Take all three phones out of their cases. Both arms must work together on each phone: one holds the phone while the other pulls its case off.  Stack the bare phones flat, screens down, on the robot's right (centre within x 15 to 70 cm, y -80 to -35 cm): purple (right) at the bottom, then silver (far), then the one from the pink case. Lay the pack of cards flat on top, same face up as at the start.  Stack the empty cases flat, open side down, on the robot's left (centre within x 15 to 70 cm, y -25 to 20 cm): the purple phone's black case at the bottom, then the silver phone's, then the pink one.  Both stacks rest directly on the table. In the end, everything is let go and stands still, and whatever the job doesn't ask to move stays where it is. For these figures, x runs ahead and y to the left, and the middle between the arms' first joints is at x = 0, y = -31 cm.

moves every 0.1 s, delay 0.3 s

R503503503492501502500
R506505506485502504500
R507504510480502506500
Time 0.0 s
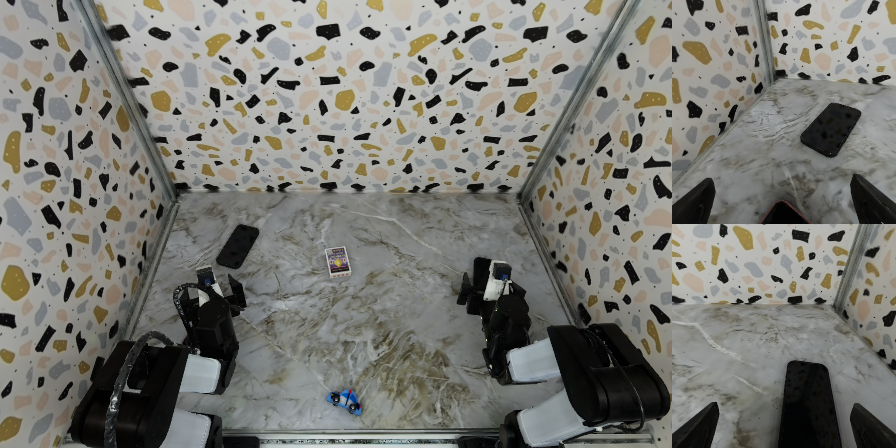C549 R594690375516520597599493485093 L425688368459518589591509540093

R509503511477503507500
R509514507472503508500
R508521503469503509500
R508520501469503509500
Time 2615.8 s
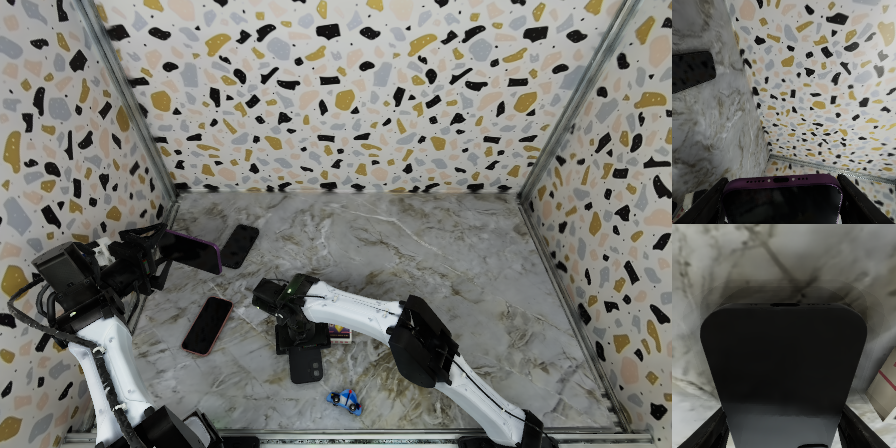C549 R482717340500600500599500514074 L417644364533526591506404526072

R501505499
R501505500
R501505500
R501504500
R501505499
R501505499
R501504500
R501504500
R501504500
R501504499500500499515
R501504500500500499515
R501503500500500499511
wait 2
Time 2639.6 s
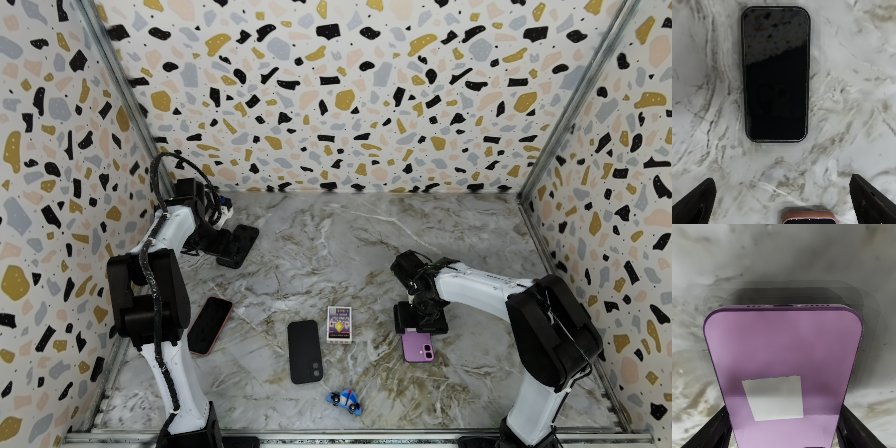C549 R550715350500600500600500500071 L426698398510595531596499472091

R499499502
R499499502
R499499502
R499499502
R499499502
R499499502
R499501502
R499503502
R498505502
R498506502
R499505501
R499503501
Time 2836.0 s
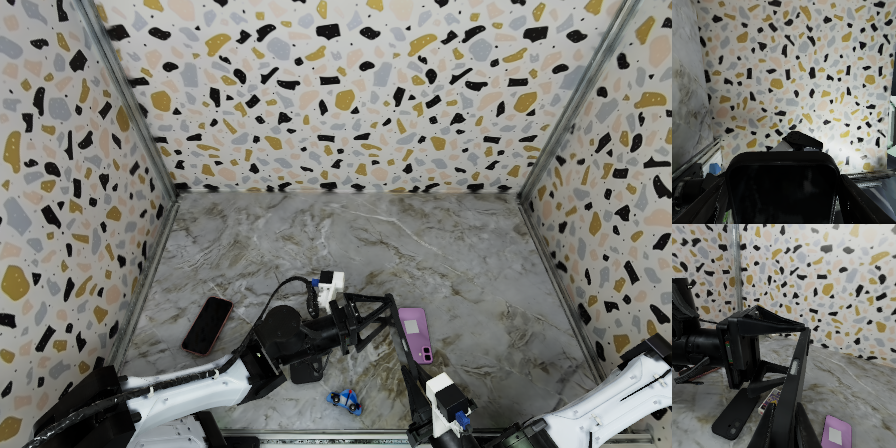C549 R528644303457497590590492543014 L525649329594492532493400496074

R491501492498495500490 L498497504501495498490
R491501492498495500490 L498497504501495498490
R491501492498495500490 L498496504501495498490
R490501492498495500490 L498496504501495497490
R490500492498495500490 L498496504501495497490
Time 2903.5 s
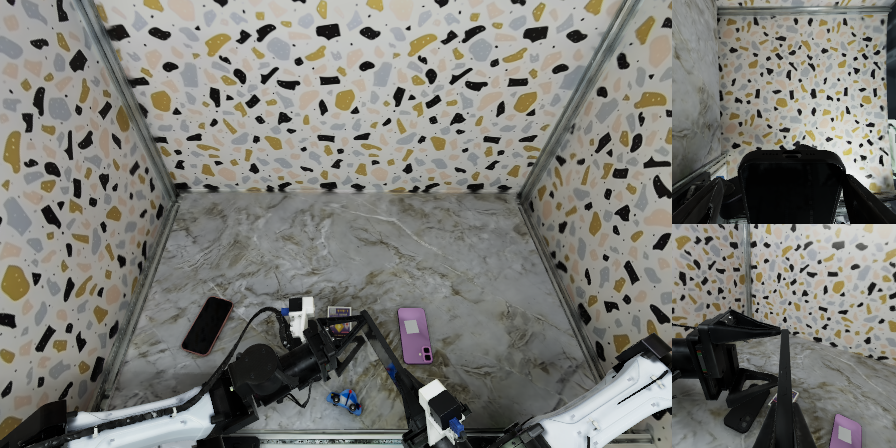C549 R525645300453499588588492547009 L513653323587494549495400497081

R498501499 L501496499
R498501499 L501496499
R498502499 L500496499
R498502499 L500496499
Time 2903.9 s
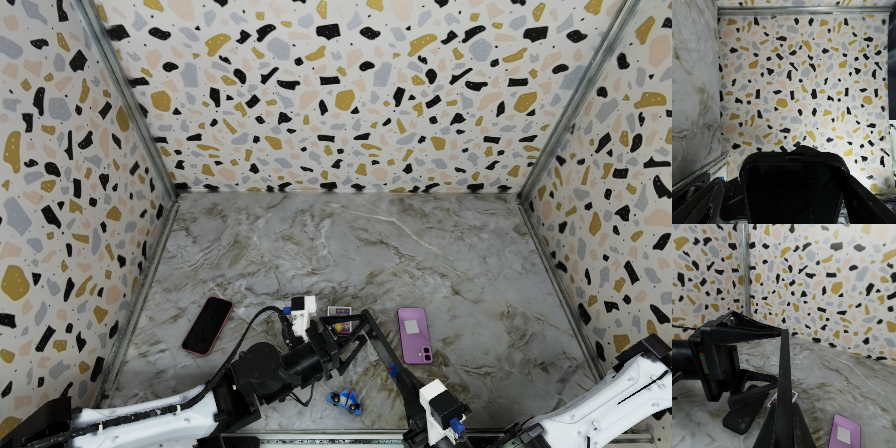C549 R526645300453499588588492547009 L514653323587494549495400497081

R498502499 L500496499
R498502499 L500497499
R498502499 L500497500
R498502499 L500497500
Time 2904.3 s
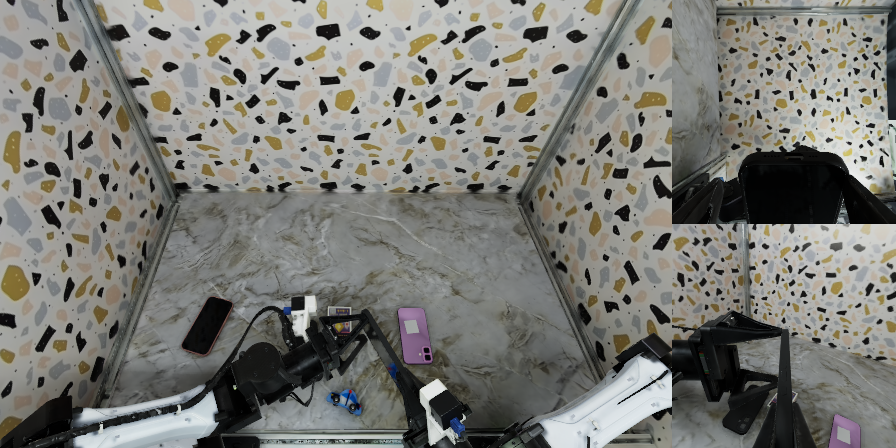C549 R526645300453498588588492546009 L514653323587493550494400496081

R499502499 L500497500
R499502499 L500498500
R498502499 L500498500
R499502499
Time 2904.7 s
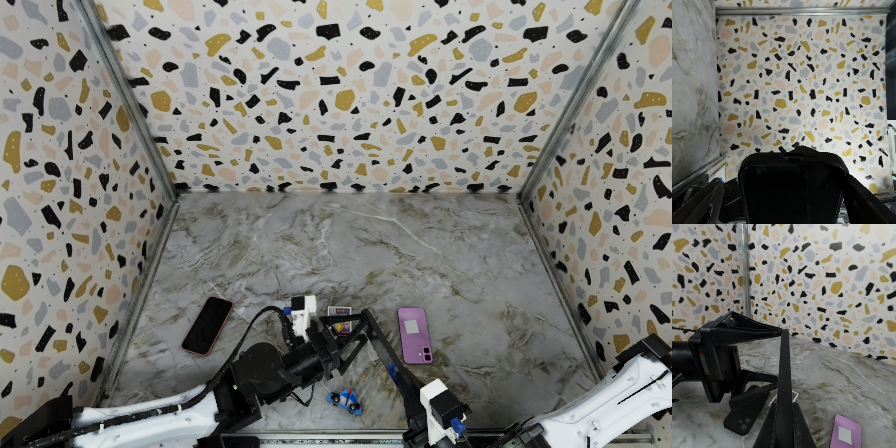C549 R525645300453498588588493546009 L514653323586493550494400496081

R499502499 L500498500
R499502499
R499502499
R499502499
R499502499 L499495499500500499509
R498502499 L498492499500500499509
R498501499 L498490499501500498506
R498501499 L498488499
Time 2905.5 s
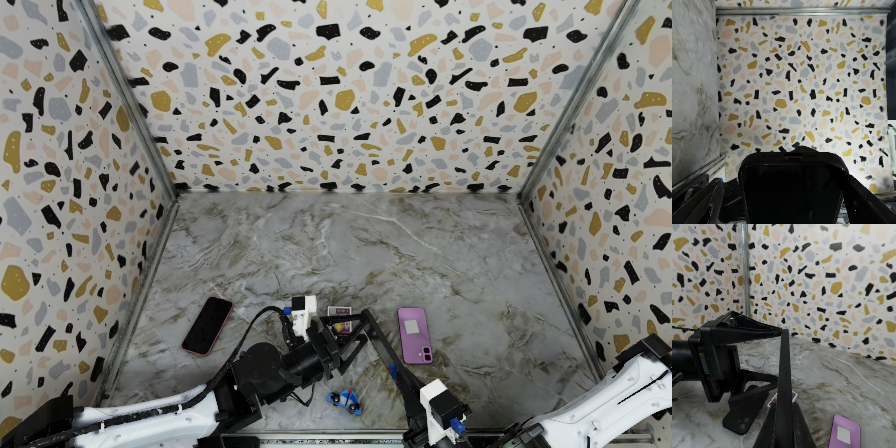C549 R526645300453498589588492546009 L514653323587493550494400496083

R498500499 L498487499501500497500
R498500499 L498486499502500497500
R498499499 L498486499502500497500
R498499499 L498485499502500496500
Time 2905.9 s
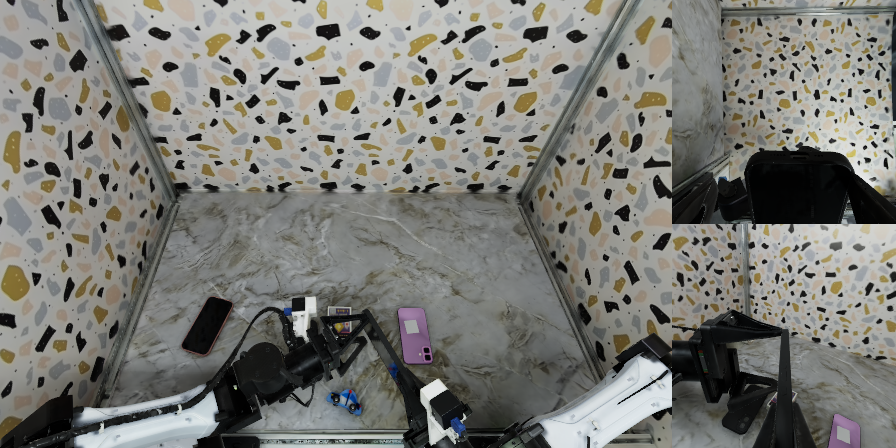C549 R526645300453498588588492546009 L514654323587495550496400497089

R498499499 L498486499502500496500
R498501499 L499488499502500497500
R499502500 L499489500502500497500
L499489500502500497500
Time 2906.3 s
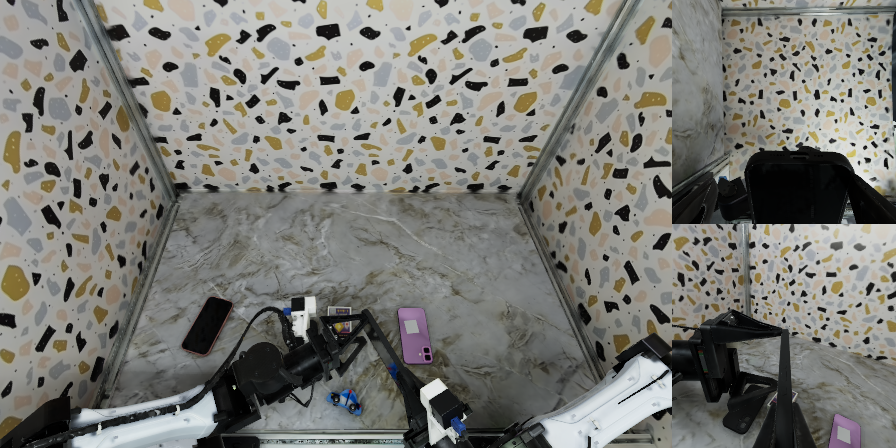C549 R526645300453499588588492547009 L514654323587495550496400497089

L499490500502500497500
L499490500501500496500
L499490500501500496500
R500502500 L500491500501500497500
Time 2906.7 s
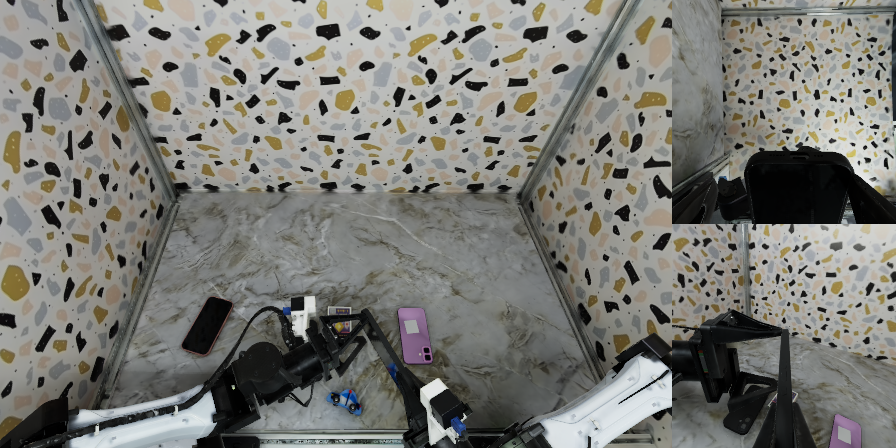C549 R526645300453499588588493547009 L514654323587496550497400497089

R502500501 L501507500
R502501501 L501507500
R502501501 L501507500
R502501501 L501507500
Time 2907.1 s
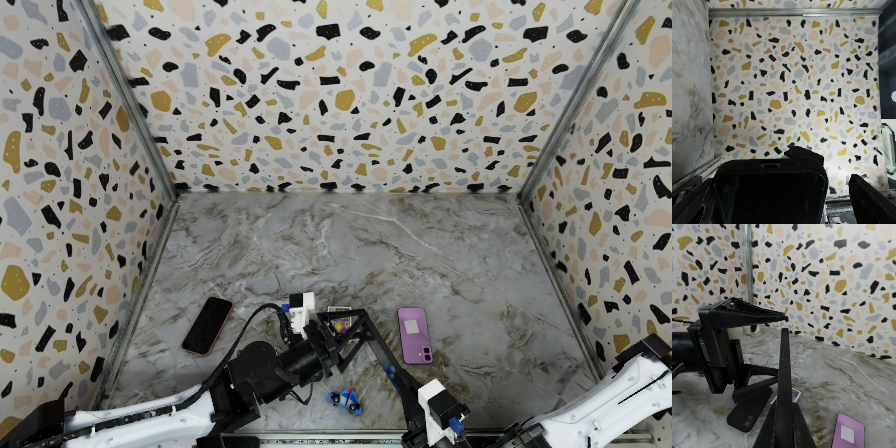C549 R525645300452500588587493548009 L514649323586491550492400495090

R502501501 L501507500
R502501501 L501507500
R502500501 L500506500
R502499501 L500505500
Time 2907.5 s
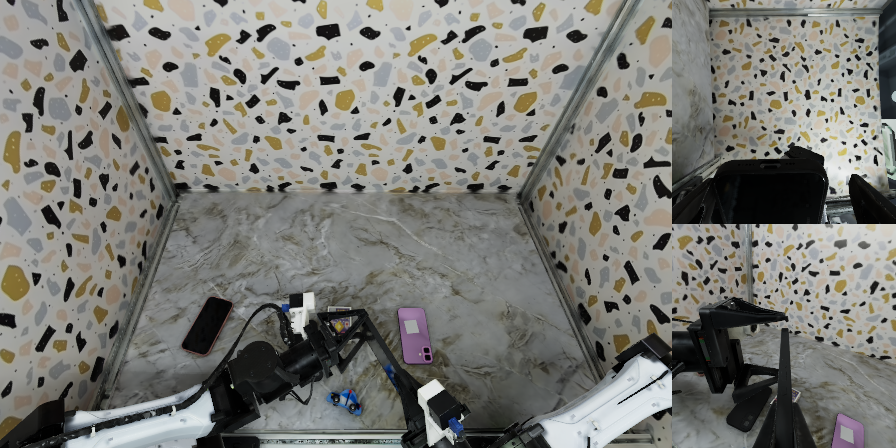C549 R525645300452500588587492548009 L514649323586491550492400495090

R502499501 L500505499
R502499501 L500505500
R502499501 L500505500
L500505499
L500504499
L500504499
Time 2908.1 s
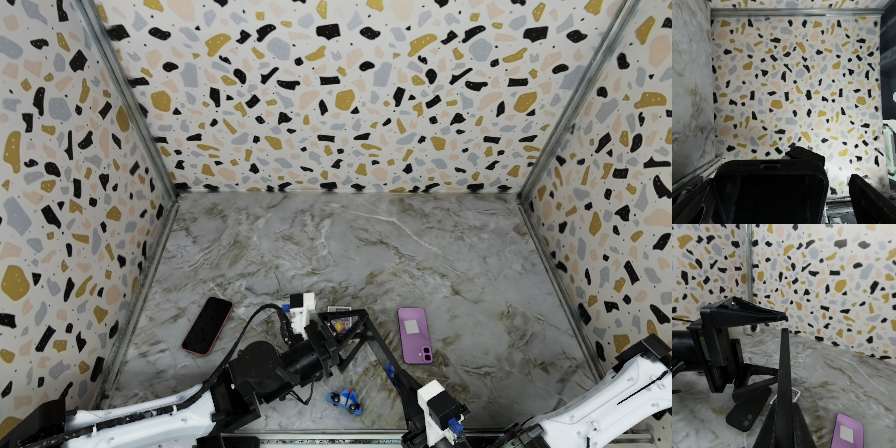C549 R525646300452500588587492548009 L514650323586491550493400495090

L500504500
L500504500
L500504500
L499507499500500501488
L498509499500500501488
L498507499500500500493
R501498501 L499503499
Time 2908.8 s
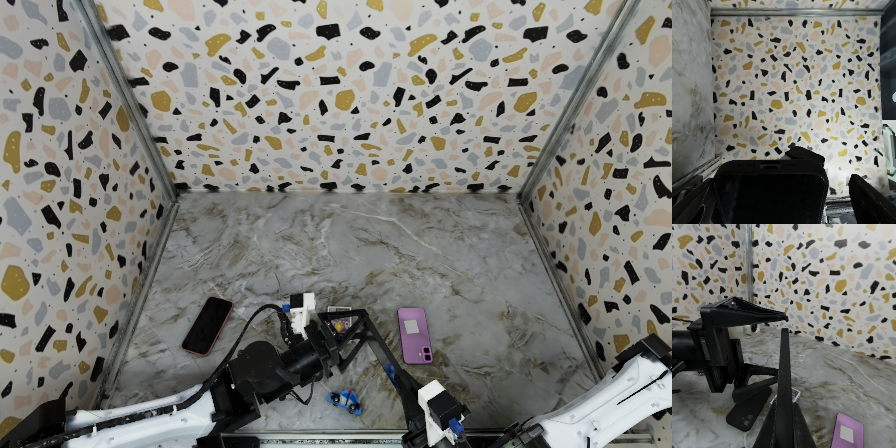C549 R525646300452500588587493548009 L514650323586492550493400496088

R501498501 L499502500
R501498501 L499502500
R501498501 L499502500
R501498501 L499502500
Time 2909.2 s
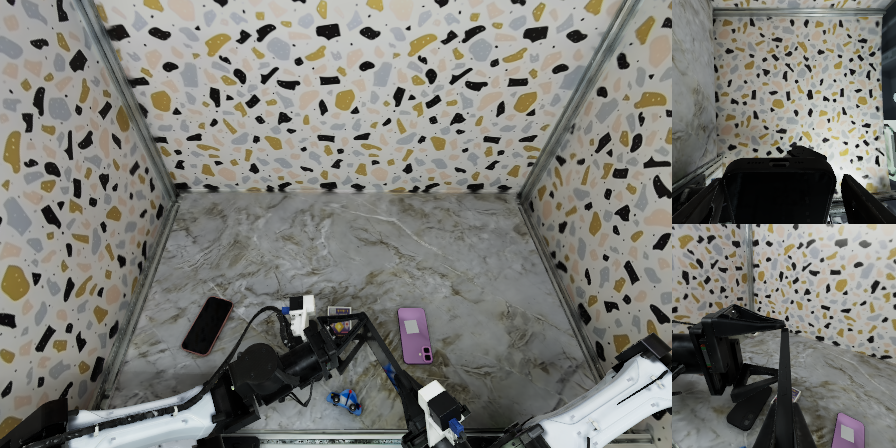C549 R525646299451500587587492548009 L514652323586492550493400496079

R501498501 L500502500
R501498501
R500498501
R500498501
R501498501
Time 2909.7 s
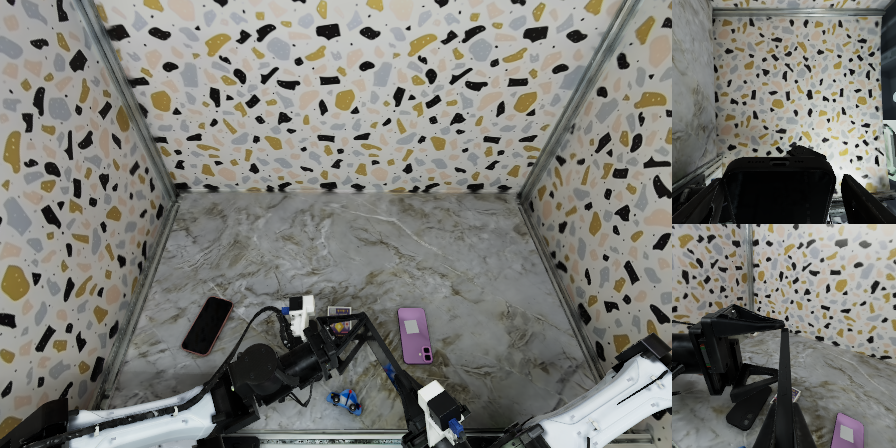C549 R525646299451500587587492548009 L513652323586491550492400496079

R500498500
R500498500
R501498501 L500503500500500501475
R501498500 L500504500500500501475
